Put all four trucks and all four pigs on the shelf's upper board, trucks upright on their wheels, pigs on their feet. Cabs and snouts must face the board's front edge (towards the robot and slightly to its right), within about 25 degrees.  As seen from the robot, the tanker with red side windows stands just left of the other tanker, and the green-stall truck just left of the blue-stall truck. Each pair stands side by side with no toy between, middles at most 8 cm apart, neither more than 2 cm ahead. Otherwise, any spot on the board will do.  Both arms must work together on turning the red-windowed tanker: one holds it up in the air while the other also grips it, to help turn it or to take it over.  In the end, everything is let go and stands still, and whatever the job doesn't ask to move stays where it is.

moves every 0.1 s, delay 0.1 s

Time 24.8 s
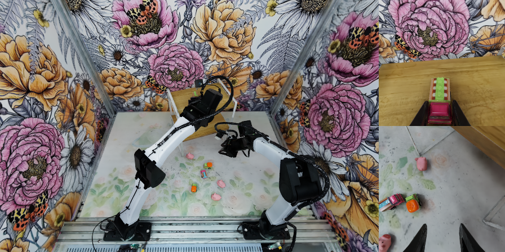C550 R546695374442577528543499590044 L510634408481533592598498521027

L497502502498501501518
L498502501498500501518
L498501500499500501511
hold
L502496494
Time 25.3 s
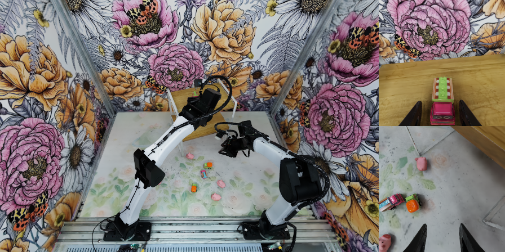C550 R546695374442577528543499590044 L509635409482535592598500520044

L503493488
L505487474
L506481463500500500500
L506477460
L500480455499498498500
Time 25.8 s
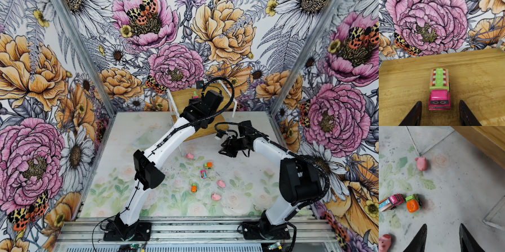C550 R546695374442577528543499590044 L512634402484537592599502517044

L492486454497495497500
L488490450495494497500
L487492462496494498500
L484498462495493497505
L481503460494493497505
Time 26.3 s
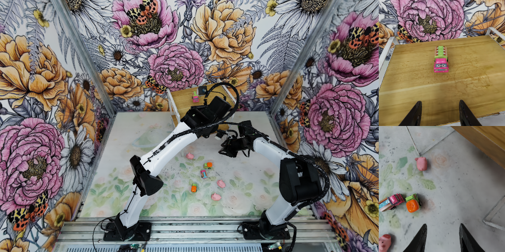C550 R546695374442577528543499590044 L512632387484544588598501518046

L478507455492492497500
L481504464494493498500
L481511466493493498500
L478520466490492498500
L475526462487491498500
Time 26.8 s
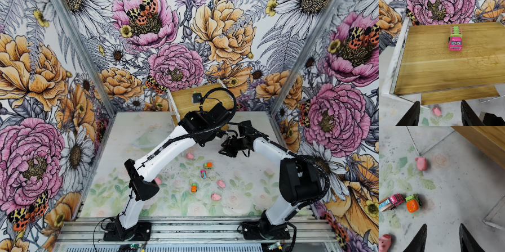C550 R546695374442577528543499590044 L506636375479553582597500525048

L482516470491493498500
L481519471490493497500
L479525470489493497500
L474531466487492497500
L481521474490494497500
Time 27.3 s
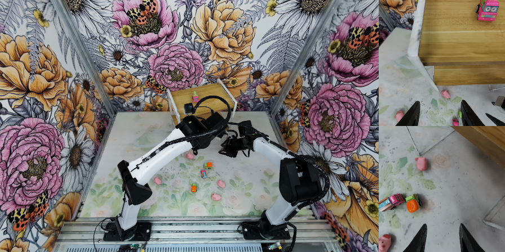C550 R546695374442577528543499590044 L499645364475565572595501532048

L482521476491493495500
L480526476490493495500
L476534473487492495500
L483523480491493496500
L483523484491492494500
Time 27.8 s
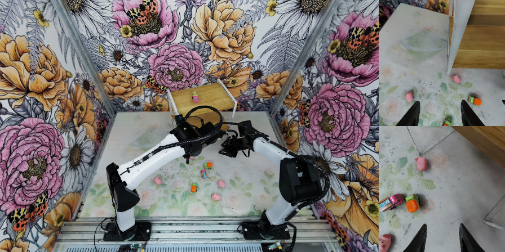C550 R546695374442577528543499590044 L491654355474576560592501539048

L480528483490491494500
L474536480487490494500
L481525485491492495500
L483526486491493494500
L482530485490492494500
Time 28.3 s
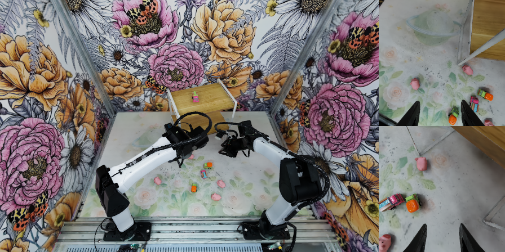C550 R546695374442577528543499590044 L485664350475584548589500546048

L476537482488491494500
L483526487491493496500
L485527487491493495500
L484530487490492494500
L476538484487490494500
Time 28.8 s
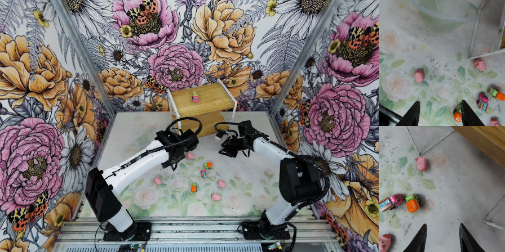C550 R546695374442577528543499590044 L477676346477591535584500554048

L475540484487489493500
L478540485487490492500
L481539486487491491500
L483538487488492490500
L485535488489493491500
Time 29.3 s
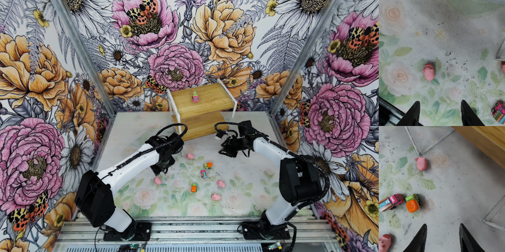C550 R546695374442577528543499590044 L467691342483597517575501566048

L488531489490494491500
L491525491491496493500
L494521491492496493500
L495519490492497494500
L496518490492497496500
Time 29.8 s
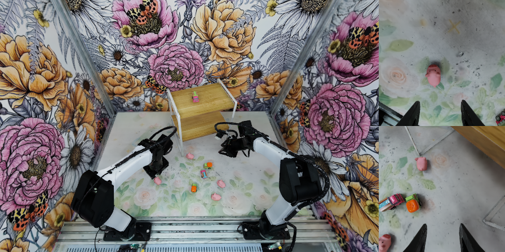C550 R546695374442577528543499590044 L463700341493599508569499572048

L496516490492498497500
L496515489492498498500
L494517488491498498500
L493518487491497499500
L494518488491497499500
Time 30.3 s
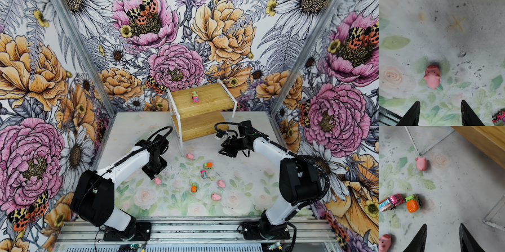C550 R546695374442577528543499590044 L462702341499600505566497575048

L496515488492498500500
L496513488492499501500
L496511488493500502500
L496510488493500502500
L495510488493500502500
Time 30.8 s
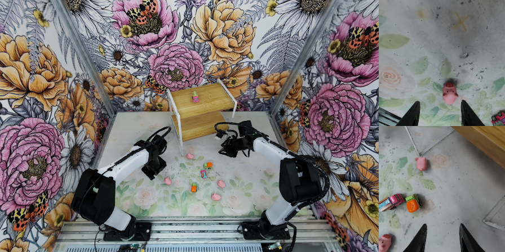C550 R546695374442577528543499590044 L462704341501600504566496575048

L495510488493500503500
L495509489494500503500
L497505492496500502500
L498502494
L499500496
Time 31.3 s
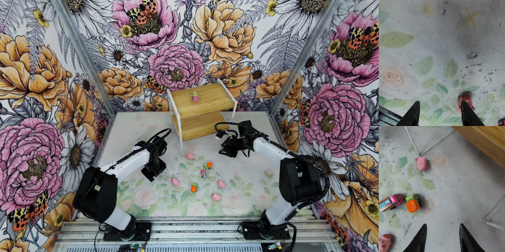C550 R546695374442577528543499590044 L461706339500600499566501575048

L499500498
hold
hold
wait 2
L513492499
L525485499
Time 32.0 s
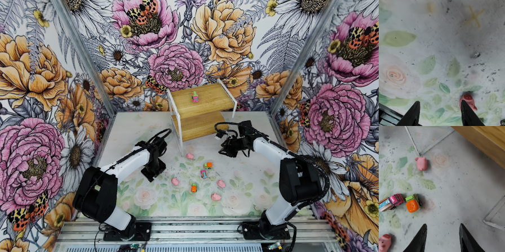C550 R546695374442577528543499590044 L461706338499600498566502575048

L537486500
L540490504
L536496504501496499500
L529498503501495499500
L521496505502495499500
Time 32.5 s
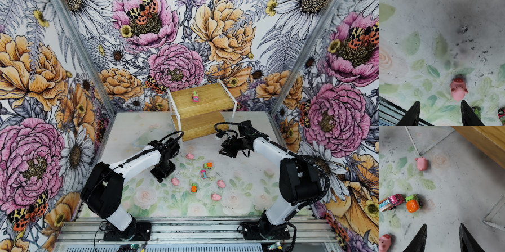C550 R546695374442577528543499590044 L474705336498600496568504573048

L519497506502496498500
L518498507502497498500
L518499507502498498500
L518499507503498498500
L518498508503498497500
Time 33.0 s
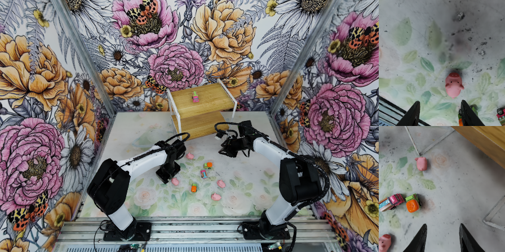C550 R546695374442577528543499590044 L478706335497600495567506574048

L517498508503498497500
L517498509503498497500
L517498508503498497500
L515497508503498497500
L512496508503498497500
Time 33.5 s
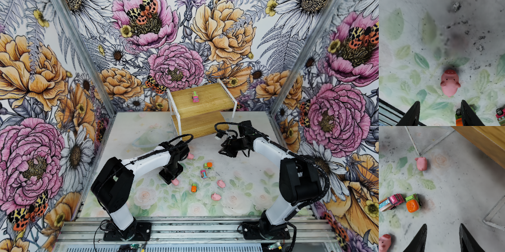C550 R546695374442577528543499590044 L481708335497600495566506575048

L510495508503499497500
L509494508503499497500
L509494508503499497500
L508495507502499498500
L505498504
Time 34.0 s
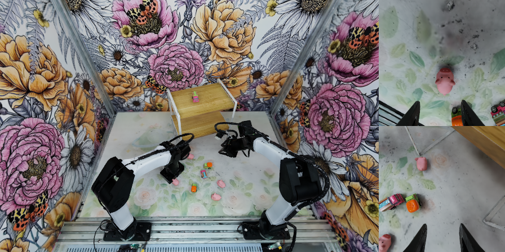C550 R546695374442577528543499590044 L483706337499600498566503575048

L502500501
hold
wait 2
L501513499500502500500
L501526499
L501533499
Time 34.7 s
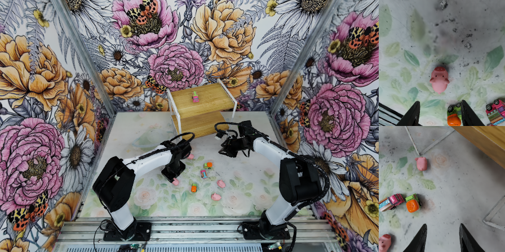C550 R546695374442577528543499590044 L485708338500600499566501575048

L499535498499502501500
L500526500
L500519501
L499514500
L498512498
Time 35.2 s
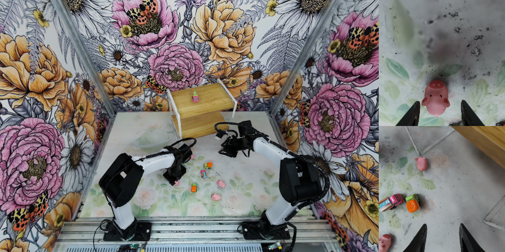C550 R546695374442577528543499590044 L485717338500600499566501575048

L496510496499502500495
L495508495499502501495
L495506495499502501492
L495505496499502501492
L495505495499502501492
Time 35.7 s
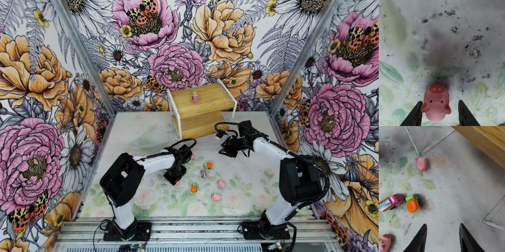C550 R546695374442577528543499590044 L486718339501600499566500575040

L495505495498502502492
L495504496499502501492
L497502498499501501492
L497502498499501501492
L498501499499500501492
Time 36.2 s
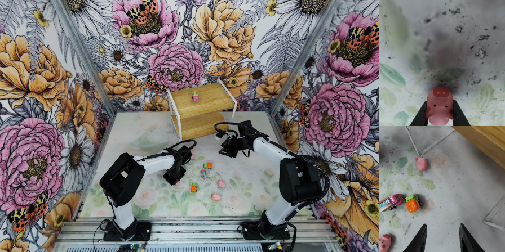C550 R546695374442577528543499590044 L485720338500600499567501574024

L499490499499500501492
L499480498499500501492
L499480499500521501495
L502482503501542499506
L503485505502559497500
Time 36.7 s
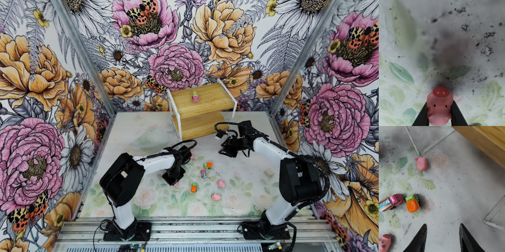C550 R546695374442577528543499590044 L483718336497600495577505563023

L504486506502568497500
L505486507502572496500
L506486507502574496500
L507486508503576496500
L507486508503576495500
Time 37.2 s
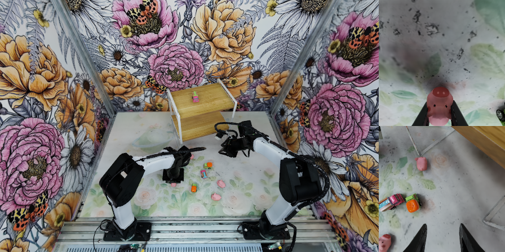C550 R546695374442577528543500590044 L482718336495600495599504483023

L507486509503577495500
L507486509503577495500
L507487509503577495500
L507487509503577495500
L500487514504560495500
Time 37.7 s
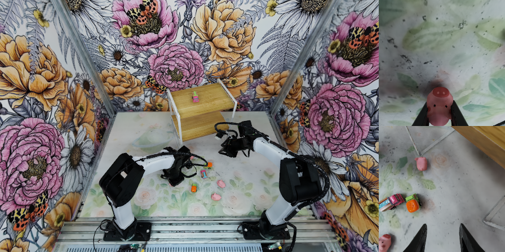C550 R546695374442577528543500590044 L483718336495600495546498411023

L494486517504543495500
L490486518505528496500
L490487517505519496500
L494489513504513497500
L494491511504511497500
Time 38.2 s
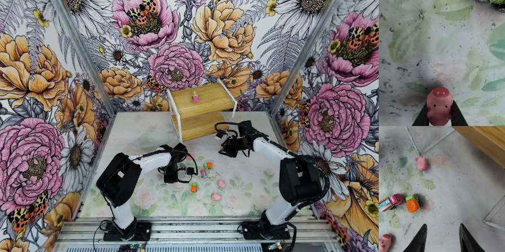C550 R546695374442577528543500590044 L479717339497600497508497400023

L494492510503510498500
L493492511503510498500
L493491511504510498500
L493491511504510498500
L495492509504507498500
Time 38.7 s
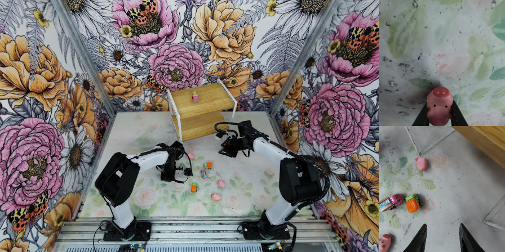C550 R546695374442577528543500590044 L477717341497600497495497400023

L497492508503505498500
L499492507504502498500
L500492507504501498500
L500492506504500498500
L500492506504499498500
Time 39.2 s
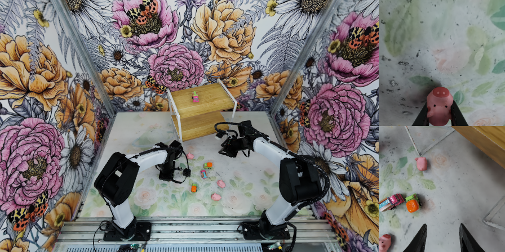C550 R546695374442577528543500590044 L476716342497600497490497401023

L500493506503499498500
L500495505
L501498503
L501499501
L502499501
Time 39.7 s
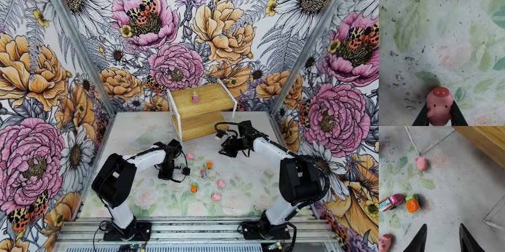C550 R546695374442577528543500590044 L475715343498600499491499400023

L502499501
L502499501
L501499501
L501499501
L501499501
L501499501
L501499501
L501499501
L502504502
L503509503
L503512503
L503514502
L501516500
L500517498
L499515496
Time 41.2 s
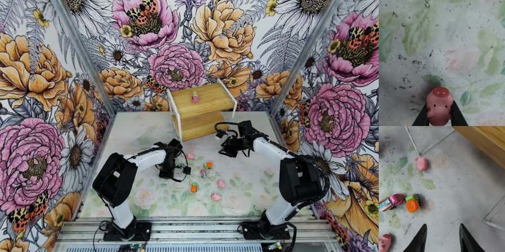C550 R546695374442577528543500590044 L477716345500600502491502400023

L498513495497500502500
L498512494497500502500
L497513494497500502500
L497512494497500502529
L496512494497500502529
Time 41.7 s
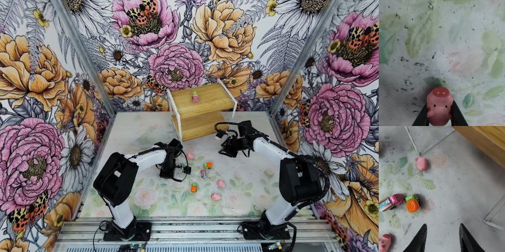C550 R546695374442577528543500590044 L477717346500600502491502400035

L496510493497500502517
L497506495
R487502493501498503505 L499497498
R473504486502496505505 L500490500
R471504485503496506500 L500488500
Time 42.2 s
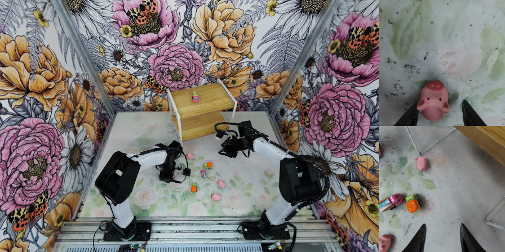C550 R545698372442577526542501591048 L476719344499600500491500400051

R464498485505495508500 L501478501
R462491489508495511500 L502467503
R459489489509494512500 L503459504
R455488487509494513500 L497458513502497494500
R454488487508494514500 L491460520501495490500
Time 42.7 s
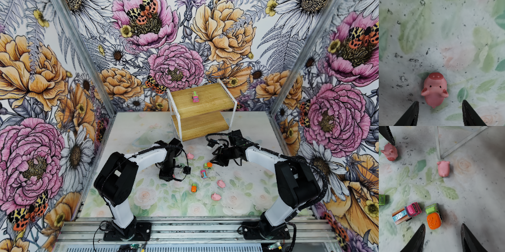C550 R531703363435573521534503594048 L476712345499600499492499400051

R455487488508494514500 L487465524500494488500
R455486488508494514500 L485470529500494486500
R455487488508495515500 L488475532501495484500
R456489487507495514500 L490479533501496484500
R456491486506495514500 L489483535500497483500
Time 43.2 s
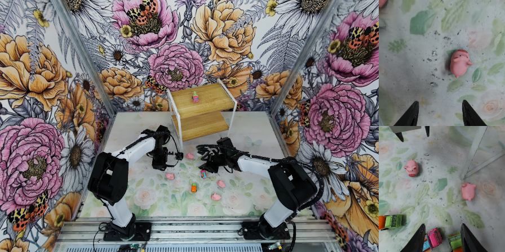C550 R516704355426564519525501597048 L468703357512599501505500400051

R455492486505494514500 L490484535500497483500
R456494485505494513500 L490483534501497483500
R456493485504494513500 L492481530502497484500
R459493486504495513500 L495482525502498485500
R463492489504496513500 L497483521502499486500
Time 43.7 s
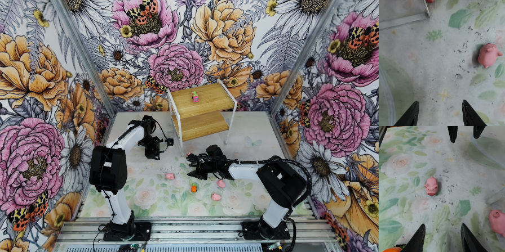C550 R502705347418556513517502599048 L461701369526597503513499401051

R469492491504497512500 L499485517501499488500
R474492495504498510500 L502487511501500491500
R477493498504498509500 L505489506501501493500
R480494500504499508500 L506490503501502494500
R482493502504499508500 L505490503501502495500
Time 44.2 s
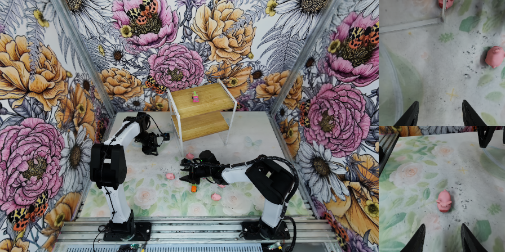C550 R492708343414550509512502599048 L459699374533594504516498401051

R483491503504499508500 L504490504502501496500
R483489503504499508500 L504490504502501496500
R483489503504499508500 L503492503502501496500
R482489502504499508500 L502494502
R484487503505499508500 L501496501
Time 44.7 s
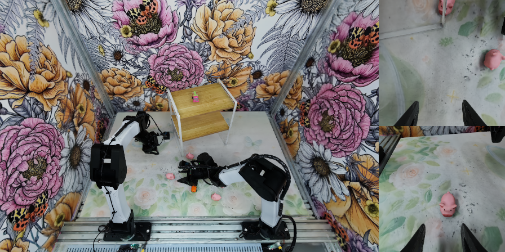C550 R489710341412548508511503599048 L460698374537593504515499401051

R486486504505499507500 L500497500
R488484505504500506500
R489485506504500506500
R490486505504500506500
R490487505504500505500
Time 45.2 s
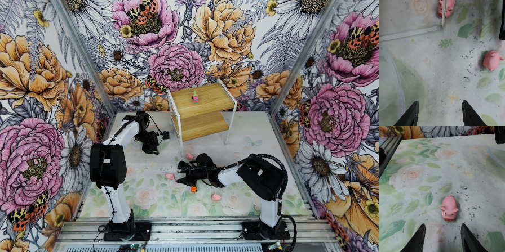C550 R488710341411546508510502599048 L460697374538593504514499401051

R492488504503500504500
R495492503502500503500
R498497502
hold
hold
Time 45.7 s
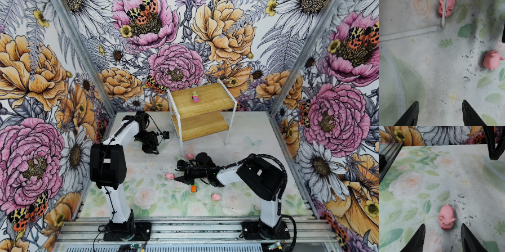C550 R486707342410542509510500600048 L460697375538593504514499401051

hold
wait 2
R495511504500506500500
R489521509499511499500 L500500500
R483525510499511499500
R480520512500508500500
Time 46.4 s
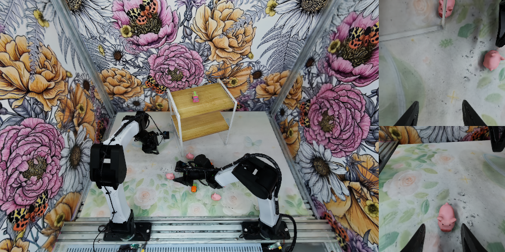C550 R483714342411544513515502599048 L460697375538593504514499401051

R482508513502506502500
R486502512503504503500
R491500508503503502500
R493501505502502502500
R495500503502502501495
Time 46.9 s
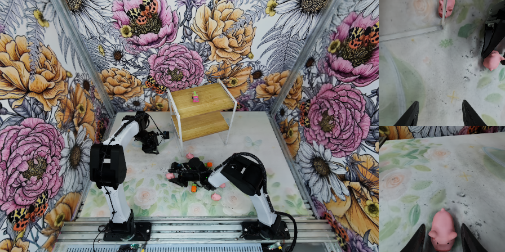C550 R478718345411543517519501598048 L460697375538592504514499401051

R497498503501501501495
R498497502501501501492
R499497503501501501492
R499498502501501501492
R499498502501501500492
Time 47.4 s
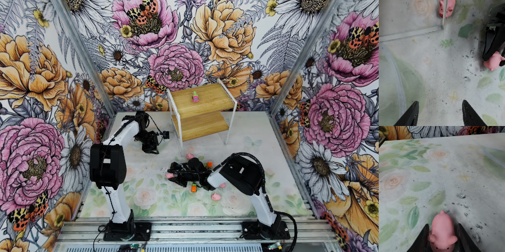C550 R477718345411543517519501598036 L460697375538592505514499401051

R499499502501501500492
R500499501501501500492
R500500500501500500492
R500500500500500500492
R500492499500500500492
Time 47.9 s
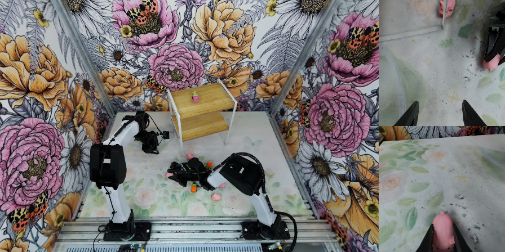C550 R477717346411542518520500598024 L460697375538592505514499401051

R500485499500500500492
R505471500500505500495
R509456501500510499495
R511452502500512500506
R515454502499513499500
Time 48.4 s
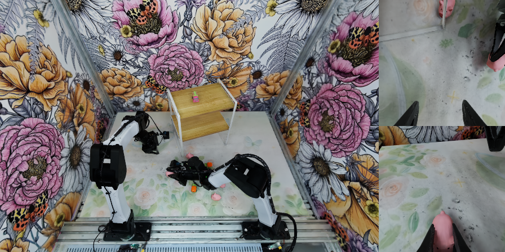C550 R477706347412540524526498597023 L460697375538592505514499401051

R520464503497514497500
R524469503495515494500
R521478502495512495500
R521475502496512495500
R521473504496513495500
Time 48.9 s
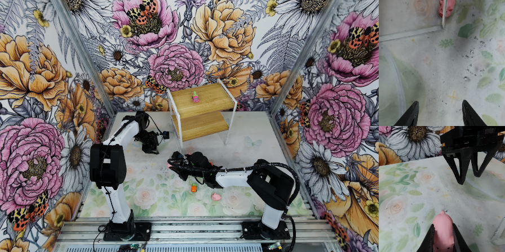C550 R482692348416540537540499592023 L460697375538592505514499401051

R522465504496514496500
R517466504498511498500
R517462506499511499500
R519464507498512498500
R521460508498513498500
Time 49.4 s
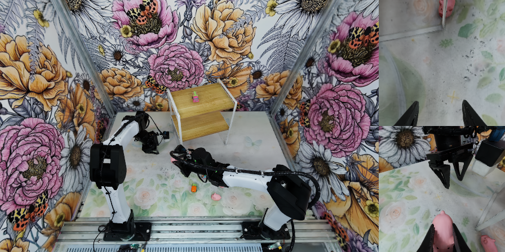C550 R487680350423543547552500585023 L460697375538592505514499401051

R517464506498511499500
R519463506498511499500
R521465507498512498500
R524460508498514497500
R521465506499511498500
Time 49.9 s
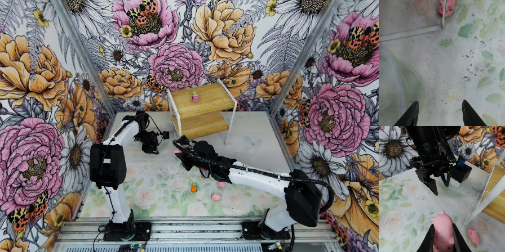C550 R491666354430544557563500578023 L460697375538593505514499401051

R522463508499512499500 L508500490500502500500
R524465509498513498500 L516500480500504499500
R527461512498515498500 L522499473500506498500
R524467509499512499500 L520497481501505498500
R526468510499513499500 L522498481501505497500
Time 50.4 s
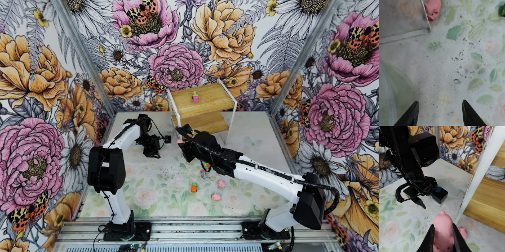C550 R494653357437543564572500570023 L464698368538593502510498400051

R529468513498514498500 L525500478501506496500
R532460518499516499500 L530501470500507495500
R528468516500514499500 L526499478500506495500
R527478519498515498500 L528498480501506494500
R526485522497516496500 L531499479501506493500
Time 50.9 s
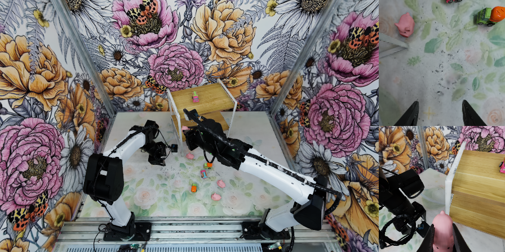C550 R501637362446541574581502558023 L473697357539592500500500400051

R527479529497518497500 L535501472500507493500
R524484523498515497500 L530499479500506493500
R521488522498513497500 L532498482500506493500
R518493522498513497500 L534499482499507493500
R515491527499513497500 L539501477498509493500
